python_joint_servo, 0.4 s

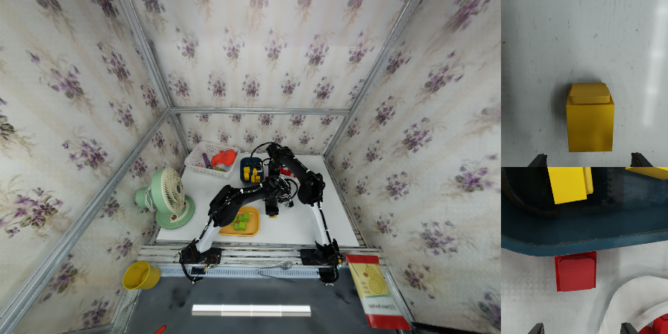R joints 24 141 135 -74 1 -63, 464 -83 89, 18 8 -98, 98 -4 18, 44. L joints -58 123 101 -64 5 33, 221 -64 61, -2 -9 -100, -100 0 2, 49. Camera -148 66 854, 66 -1 -75, 1 -100 2
right.servo_j([0.424, 2.460, 2.358, -1.300, 0.017, -1.096])
right.gripper.move(0.044)
left.servo_j([-1.016, 2.140, 1.754, -1.111, 0.087, 0.576])
left.gripper.move(0.049)

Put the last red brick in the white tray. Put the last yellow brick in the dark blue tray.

right.servo_j([0.439, 2.462, 2.353, -1.290, -0.011, -1.093])
right.gripper.move(0.043)
left.servo_j([-1.025, 2.112, 1.756, -1.109, 0.086, 0.560])
left.gripper.move(0.050)
